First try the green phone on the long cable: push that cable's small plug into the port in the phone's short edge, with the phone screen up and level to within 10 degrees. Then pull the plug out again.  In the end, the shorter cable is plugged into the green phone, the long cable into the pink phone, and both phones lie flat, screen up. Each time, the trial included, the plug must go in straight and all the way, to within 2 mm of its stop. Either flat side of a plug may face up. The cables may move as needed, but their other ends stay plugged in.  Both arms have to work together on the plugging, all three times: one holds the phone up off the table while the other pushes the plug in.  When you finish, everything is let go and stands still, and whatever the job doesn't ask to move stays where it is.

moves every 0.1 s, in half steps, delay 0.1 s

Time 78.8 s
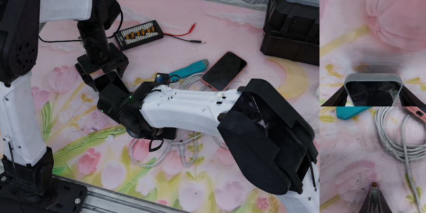C558 R504678343527583548596482478008 L462673372506599492583499555073

R414442544519438534493 L493490519498490501490
R412438544520438536493 L490494517498490501490
R415434546520438536493 L490496517496488501490
R417432545520438536493 L492496517496488501490
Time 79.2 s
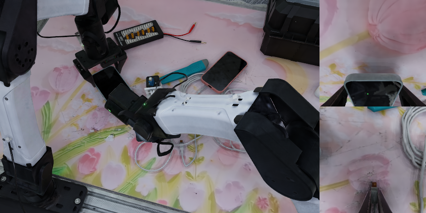C558 R501679342509587549598484510008 L461670374507599492581499558073

R417430545520438536493 L493496519496488501490
R414428544520436536493 L492500517496490501490
R416426541522436536493 L490500515496490501490
R416424541522436536493 L490500517496490501490
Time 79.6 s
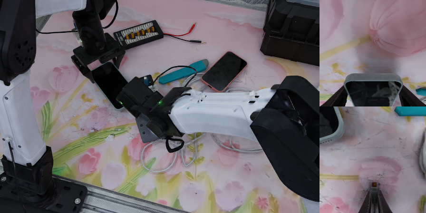C558 R498679342493589544593489536008 L460669376507600493579499561073

R418422541522436536493 L490500517496488501490
R418422543522436536493 L493500519496488501490
R418422549524452535493 L493502514496490501490
R416422551525468533493 L495504512496492501490
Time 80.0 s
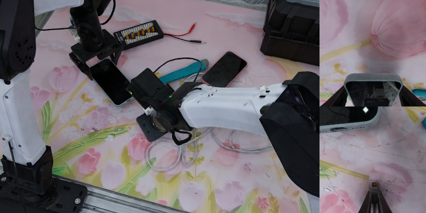C558 R496679343480591538582495556008 L459667378507600493577499564073

R416420556527480532493 L494506510496494499490
R417422560527486532493 L495506512496494499490
R424434556524490529493 L495506512496494499490
R433450551521492525493 L497506511496494501490
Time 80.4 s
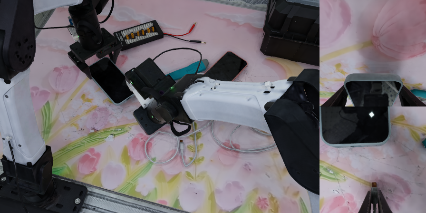C558 R491674347473589538578496563008 L459667379507600493576499565073

R436456548521494523493 L499506511496494501490
R438454548521494523493 L498506509496494499490
R440450545521494523493 L498508509
R443448542521494525493 L498508509
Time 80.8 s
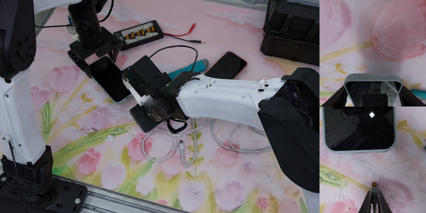C558 R490675348474589537578496563008 L458666379507599493576499565073

R445450542521494525493 L498508509
R446450539521494525493 L500508506
R446450539521494525493 L501504502
R449452541521496523493
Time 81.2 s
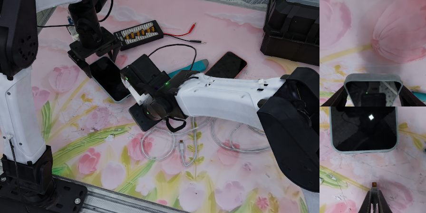C558 R489674348473589537577497564008 L458667380507599492574500567073

R454456537520498521493
R463464531517498518493
R473476522512500515493
R479482516509500512493
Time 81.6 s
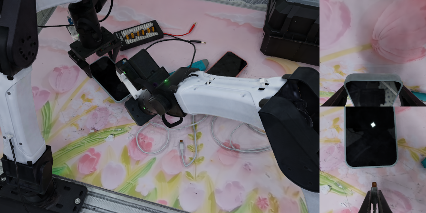C558 R485670351467584542576498565008 L458667380508599491574500567073

R485488512506500509493
R491494506505500505493
R497498503
hold
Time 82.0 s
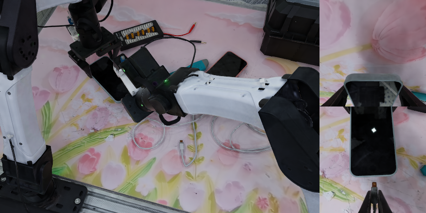C558 R482668353463581545576499565008 L458667380508599491574500567073

R503504497
R503506495
R503506495
R503506495
R503506495
R503506495
R503506495
R503504497
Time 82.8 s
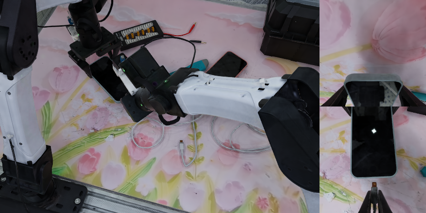C558 R482669353463581545576499565008 L458667380508599491574500567073

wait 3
L504498499500504500490
L506496498500508500490
L506496498500508500490
L506496498502508499490
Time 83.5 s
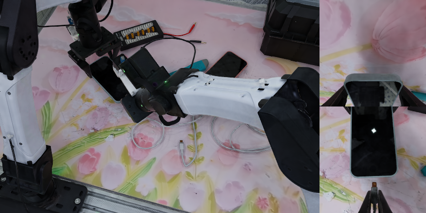C558 R483669353463581545576499565008 L458667380508599491575500567073

L506498498
L506498498
L506498498
L506498498
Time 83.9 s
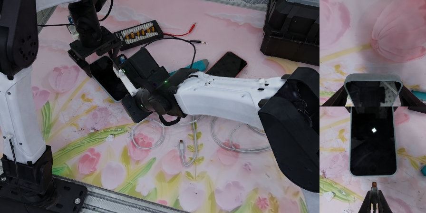C558 R483669353463582545576499565008 L458667380508599491575500566073

hold
hold
hold
hold
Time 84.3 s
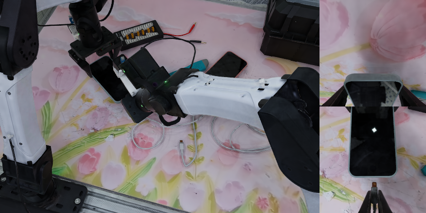C558 R483669353463582544576499565008 L459667380508599491576500565073

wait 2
L508500498
L513500494500504500490
L517500493
L517498493500504500490
L515500494500504500490
